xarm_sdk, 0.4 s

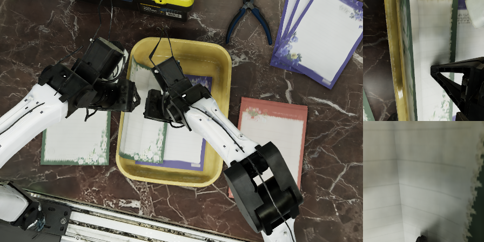R 302 67 20, 0 46 -89, 9 -89 -45, 0. L 295 123 109, 17 -35 -92, 7 -93 37, 45. Camera 74 -53 1078, 20 4 -98, 21 -98 0
right.set_servo_cartesian([302.3, 67.4, 19.6, -153.0, -2.3, 4.9])
right.set_gripper_position(0)
left.set_servo_cartesian([295.1, 122.6, 108.8, 158.1, -7.8, 7.4])
left.set_gripper_position(440)

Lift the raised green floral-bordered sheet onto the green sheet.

right.set_servo_cartesian([286.9, 66.5, -4.4, -154.5, 1.1, 5.3])
left.set_servo_cartesian([299.5, 125.1, 100.8, 158.9, -8.8, 9.4])
left.set_gripper_position(453)
